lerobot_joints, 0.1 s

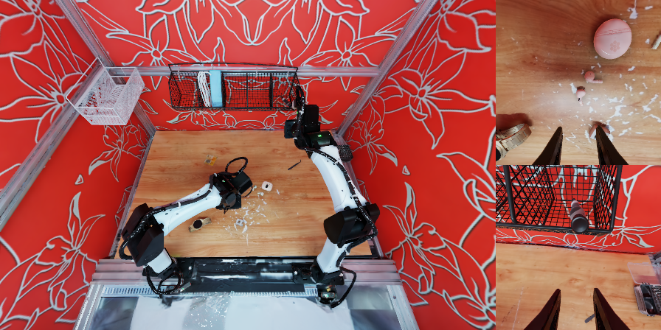R joints 15 111 113 -35 7 3, 540 -184 292, 83 10 -55, 13 -99 1, 35. L joints -46 103 78 -60 -8 -52, 253 69 82, 16 3 -99, 10 -99 -1, 38. Camera -3 -15 850, 51 1 -86, 4 -100 1
{"right_j1.pos": 14.7, "right_j2.pos": 111.0, "right_j3.pos": 113.0, "right_j4.pos": -35.1, "right_j5.pos": 7.0, "right_j6.pos": 3.2, "right_grip.pos": 37, "left_j1.pos": -45.7, "left_j2.pos": 102.8, "left_j3.pos": 78.2, "left_j4.pos": -60.3, "left_j5.pos": -8.0, "left_j6.pos": -51.5, "left_grip.pos": 41}

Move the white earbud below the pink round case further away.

{"right_j1.pos": 14.3, "right_j2.pos": 108.6, "right_j3.pos": 113.4, "right_j4.pos": -30.5, "right_j5.pos": 4.7, "right_j6.pos": 1.7, "right_grip.pos": 37, "left_j1.pos": -45.7, "left_j2.pos": 102.8, "left_j3.pos": 78.2, "left_j4.pos": -60.3, "left_j5.pos": -8.0, "left_j6.pos": -51.5, "left_grip.pos": 40}
